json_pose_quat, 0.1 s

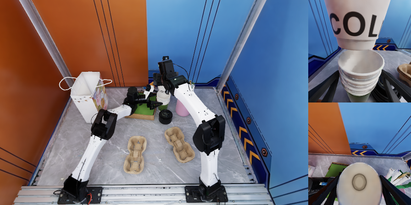R 534 -116 299, 85 4 -53, 5 -100 1, 88. L 530 -95 124, 5 -100 2, -100 -5 3, 93. Camera -137 -47 858, 65 -1 -76, -1 -100 0
{"right": {"position": [0.534, -0.116, 0.299], "rotation": [0.006, -0.875, -0.026, -0.484], "gripper": 0.088}, "left": {"position": [0.530, -0.095, 0.124], "rotation": [0.501, 0.514, -0.474, 0.509], "gripper": 0.093}}

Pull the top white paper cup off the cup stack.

{"right": {"position": [0.535, -0.116, 0.299], "rotation": [0.007, -0.875, -0.026, -0.484], "gripper": 0.086}, "left": {"position": [0.530, -0.085, 0.126], "gripper": 0.094}}
